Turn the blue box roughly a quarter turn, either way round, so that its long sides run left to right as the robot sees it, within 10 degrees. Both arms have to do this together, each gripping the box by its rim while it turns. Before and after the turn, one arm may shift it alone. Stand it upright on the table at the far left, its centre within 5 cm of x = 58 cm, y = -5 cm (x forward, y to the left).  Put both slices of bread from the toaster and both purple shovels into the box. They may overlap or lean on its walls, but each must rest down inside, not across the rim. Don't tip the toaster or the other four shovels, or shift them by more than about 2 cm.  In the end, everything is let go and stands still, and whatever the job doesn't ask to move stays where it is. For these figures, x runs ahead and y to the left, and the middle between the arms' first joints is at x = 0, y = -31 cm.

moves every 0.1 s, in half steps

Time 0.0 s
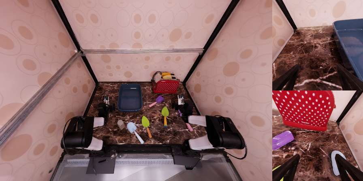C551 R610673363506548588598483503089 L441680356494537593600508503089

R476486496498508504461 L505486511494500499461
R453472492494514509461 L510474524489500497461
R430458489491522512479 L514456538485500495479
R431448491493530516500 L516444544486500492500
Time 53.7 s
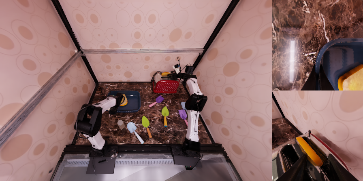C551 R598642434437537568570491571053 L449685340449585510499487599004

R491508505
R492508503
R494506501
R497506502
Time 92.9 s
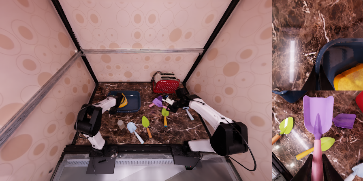C551 R574666341466592518561508579022 L449685340449585510499487599004

R426482548514488510490
R427482550515490512490
R421480551515490512490
R403480556516484514490
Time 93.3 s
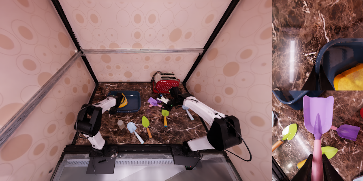C551 R563666345463591517556508582022 L449685340449585510499487599004

R423480547513488513490
R423480547513488513490
R419480548513488513490
R398482552514484515490
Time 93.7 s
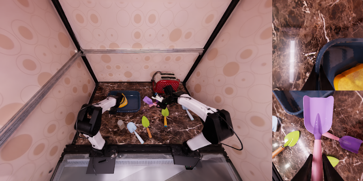C551 R553667349460590516551507586022 L449685340449585510499487599004

R418482542513486513490
R420482542512488516490
R415480545512486516490
R398480552513484518490
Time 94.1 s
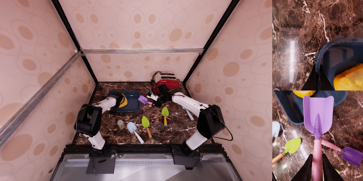C551 R542667353457589515545507589022 L449685340449585510499487599004

R414482539512486516490
R414482537511486514490
R412480540511484514490
R396482548512482516490
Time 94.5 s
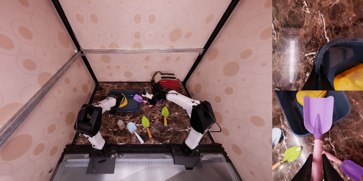C551 R531667357453587514539506592022 L449685340449585510499487599004

R417486533509484515490
R417488530508484514490
R412484533509484515490
R394482542512480516490
